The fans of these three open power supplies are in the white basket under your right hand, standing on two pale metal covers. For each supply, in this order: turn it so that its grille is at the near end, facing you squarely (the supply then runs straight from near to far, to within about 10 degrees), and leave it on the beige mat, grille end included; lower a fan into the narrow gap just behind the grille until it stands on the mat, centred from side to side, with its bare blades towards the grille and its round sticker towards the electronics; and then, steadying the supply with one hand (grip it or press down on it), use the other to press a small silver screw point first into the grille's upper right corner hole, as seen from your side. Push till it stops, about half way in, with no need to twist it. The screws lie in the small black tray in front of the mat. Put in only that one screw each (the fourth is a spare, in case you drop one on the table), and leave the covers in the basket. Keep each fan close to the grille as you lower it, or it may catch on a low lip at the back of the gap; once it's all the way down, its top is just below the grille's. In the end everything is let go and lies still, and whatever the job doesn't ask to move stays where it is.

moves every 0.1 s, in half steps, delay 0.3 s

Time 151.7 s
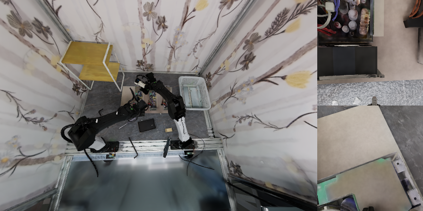C566 R474697373435573519530502595000 L479700319514594531599485503005

R521600476476498484500 L501500509
R521600476476500484500 L500500511
R521600476476500484500 L502502512
R521600476476500484500 L502502512
R522600477476500484500 L502502512
R522600477476500484500 L501500509
R521600476476500484500 L500498504
R521600476476500484500
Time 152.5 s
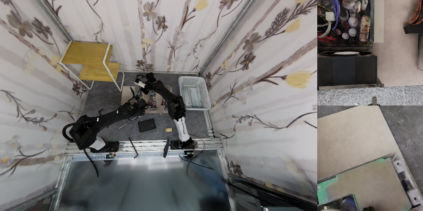C566 R474697373435573519530502595000 L479700321513594531599485504005

R521600476476500484500
R522600477476500484500
R521600476476500484500
R521600476476500484500
R521600476476500484500
R522600477476500484500 L497500503
R522600477476500484500 L493500506500498500500
R520600478476500484500 L490500509
R521600476476500484500 L488500508500496500500
R521600476476500484500 L488500508500496500500
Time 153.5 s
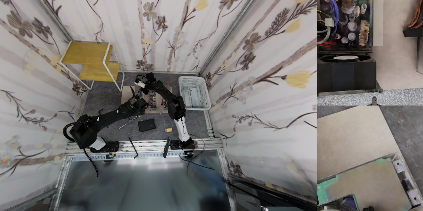C566 R474697373435573519530502595000 L479700322514594531599484504005

R522600477476500484500 L487500510502494501500
R522600477476500484500 L484500513502494501500
R521600476476500484500 L481500516503492503500
R521600476476500484500 L483498521506492502500
R521600476476500484500 L483496526507492503500
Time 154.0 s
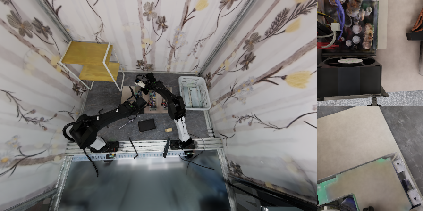C566 R474697373435573519530502595000 L478700323515594530598483505005

R522600477476500484500 L487492532511494504500
R522600477476500484500 L489490532513494505500
R521600476476500484500 L492488536516494504500
R521600476476500484500 L495484539516494502500
R521600476476500484500 L498482542519496501500
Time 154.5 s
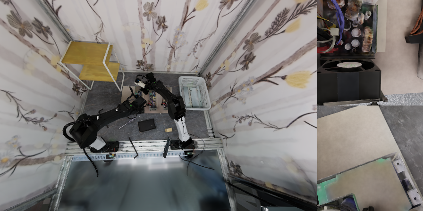C566 R474697373435573519530502595000 L478700324516594530598482505005

R521600476476500484500 L502480544521496502500
R522600477476500484500 L504480545522494500500
R522600477476500484500 L502480542520494499500
R522600477476500484500 L502480542520494499500
R521600476476500484500 L502480542520494499500
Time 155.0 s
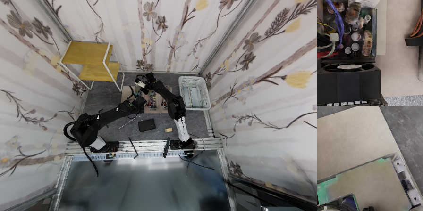C566 R474697373435573519530502595000 L478700325515594530598483504005

R521600476476500484500 L502480542520494499500
R521600476476500484500 L502480542520492499500
R522600477476500484500 L502480542520492497500
R521600476476500484500 L502480542520492497500
R521600476476500484500 L502480542520492497500
R521600476476500484500 L503480540520494499530
R522600477476500484500 L502482538518494499530
R521600476476500484500 L504488523512496498518
R521600476476500484500 L497496512506498500500
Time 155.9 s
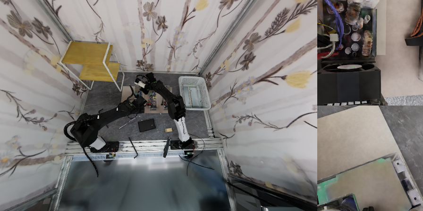C566 R474697373435573519530502595000 L478700326514594531599484504016

R521598476476498484500 L499498497504498501500
R521598476476498484500 L498502484500500500500
R519598475478498485500 L497496464
R519598475478500485500 L498492445497500501500
R521598476478500485500 L495486438
R521598476478500485500 L495482433
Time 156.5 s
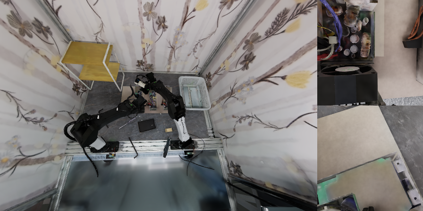C566 R474697373435573519530502595000 L478700326515594531598483503033

R521598476478500485500 L487490447497496503500
R521598476478500485500 L480502459493496506500
R521598476478500485500 L479510468493496506500
R521598476478500485500 L480510470493496506500
R521598476478500485500 L479510472493498506500
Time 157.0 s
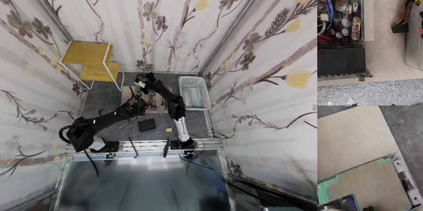C566 R474697373435573519530502595000 L480696320517593533598481502033

R521598476478500485500 L481510473493498506500
R521598476478500485500 L484506476494500504500
R521598476478500485500 L492502484
R521598476478500485500 L497500490
R521598476478500485500
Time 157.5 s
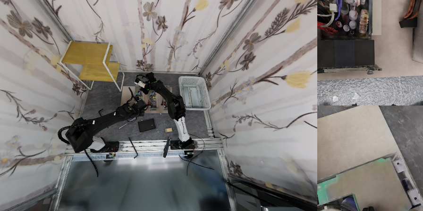C566 R474697373435573519530502595000 L478697317515594531599483504033

R521598476478500485500
R521598476478500485500
R521598476478500485500
R511574483484498491500 L483480482500500500516
R503550493491496496500 L467458465500500500516
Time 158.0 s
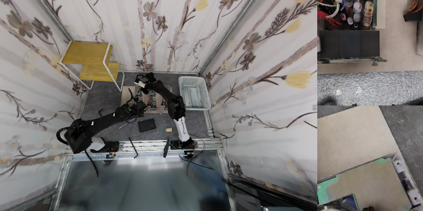C566 R474697373435573519530502595000 L478697316514594531599484504033

R493514501499496504500 L449434445500500500528
R484480508505494509500 L438418434500500500519
R501436503505494509521 L442436440499500504519
R520394499503494508521 L447458449495498507509
R545370490505494509540 L465490469494498509506
